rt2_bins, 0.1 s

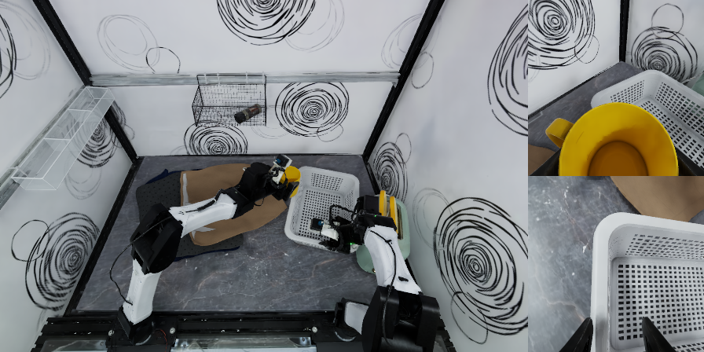R 246 -264 130, 33 50 -80, 94 -26 23, 44. L 438 -154 206, 62 -72 -32, -76 -65 0, 79. Camera -124 -61 881, 65 -1 -76, -2 -100 0

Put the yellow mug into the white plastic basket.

0 142 128 140 129 130 120 131 128 128 128 128 128 128 149
